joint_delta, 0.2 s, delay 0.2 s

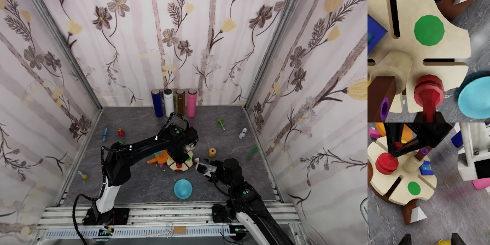R joints 23 23 16 -21 -13 -50, 200 -173 143, 69 56 -45, 70 -37 61, 36. L joints -55 122 110 -77 2 -6, 237 -43 105, 1 -3 -100, -77 -64 1, 12. Camera -141 -59 877, 64 -1 -77, -2 -100 0

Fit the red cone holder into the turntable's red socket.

R500500500500500500499 L498500488514495497488
